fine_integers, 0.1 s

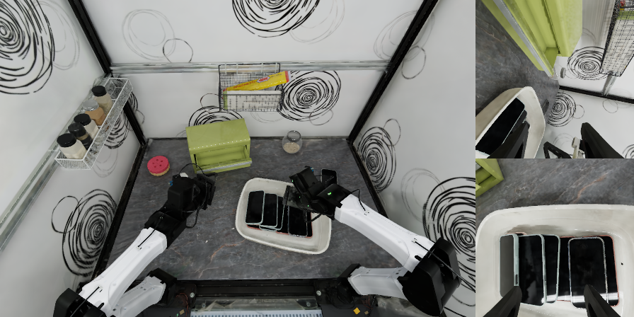R 283 -152 158, 53 10 -84, -19 -95 -23, 66. L 311 141 234, 80 -47 -37, 32 -18 93, 52. Camera -126 64 887, 64 -1 -77, -2 -100 0
28306,-15238,15849,-28349,3734,-7893,6601,31100,14066,23441,17398,10024,6796,5248

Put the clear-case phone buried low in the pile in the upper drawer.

25611,-17315,13306,-30000,2973,-8118,8079,31145,14144,23923,17316,9980,6856,5212
